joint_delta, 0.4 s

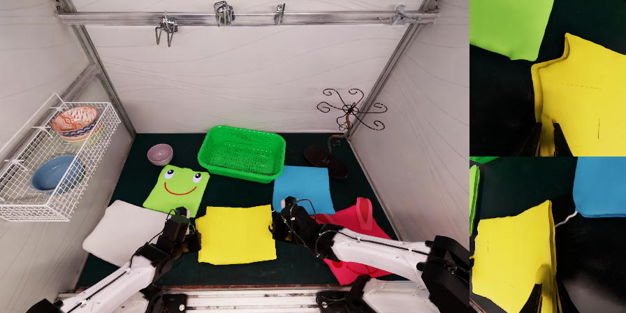R joints 45 77 28 -3 1 53, 228 -84 47, 45 41 -79, -3 -88 -48, 16. L joints -26 58 12 -8 3 -35, 209 192 24, 51 -32 -80, 4 -92 39, 11. Camera -58 60 793, 64 -1 -77, -1 -100 0

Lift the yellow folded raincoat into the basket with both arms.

R501489522452506493484 L482522485554505495489
